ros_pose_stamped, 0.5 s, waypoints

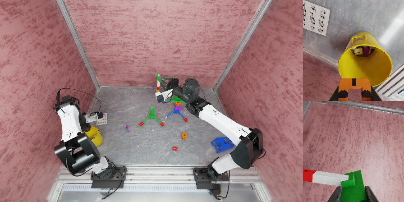R 407 2 396, 71 70 -4, -8 13 99, 33. L 219 452 177, 7 5 -100, -86 -50 -9, 34. Camera -120 75 863, 63 -2 -78, 0 -100 3
right_pose: {position: {x: 0.4068, y: 0.0022, z: 0.3965}, orientation: {x: 0.228, y: 0.683, z: 0.620, w: 0.313}}
right_gripper: {position: 0.0325}
left_pose: {position: {x: 0.2191, y: 0.4520, z: 0.1772}, orientation: {x: -0.865, y: 0.500, z: -0.021, w: 0.038}}
left_gripper: {position: 0.0335}

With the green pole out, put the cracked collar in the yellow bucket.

right_pose: {position: {x: 0.4067, y: 0.0022, z: 0.3963}, orientation: {x: 0.228, y: 0.683, z: 0.620, w: 0.313}}
right_gripper: {position: 0.0200}
left_pose: {position: {x: 0.2074, y: 0.4500, z: 0.1619}, orientation: {x: -0.864, y: 0.503, z: 0.002, w: 0.004}}
left_gripper: {position: 0.0178}
